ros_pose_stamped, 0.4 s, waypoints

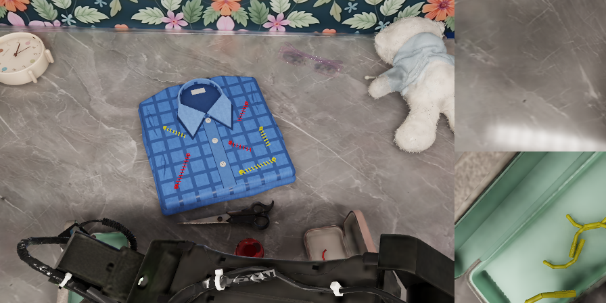R 133 165 61, 9 45 -89, 75 -62 -24, 1. L 159 334 135, 38 6 -92, 14 -99 -1, 14. Camera 1 -3 702, 52 -1 -85, 0 -100 1
right_pose: {position: {x: 0.1334, y: 0.1648, z: 0.0607}, orientation: {x: -0.888, y: -0.392, z: -0.137, w: 0.195}}
right_gripper: {position: 0.0010}
left_pose: {position: {x: 0.1586, y: 0.3335, z: 0.1347}, orientation: {x: -0.978, y: -0.069, z: -0.195, w: 0.019}}
left_gripper: {position: 0.0141}

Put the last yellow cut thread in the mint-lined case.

right_pose: {position: {x: 0.1331, y: 0.1668, z: 0.0538}, orientation: {x: -0.888, y: -0.392, z: -0.137, w: 0.195}}
right_gripper: {position: 0.0000}
left_pose: {position: {x: 0.1587, y: 0.3334, z: 0.1347}, orientation: {x: -0.978, y: -0.069, z: -0.195, w: 0.019}}
left_gripper: {position: 0.0139}
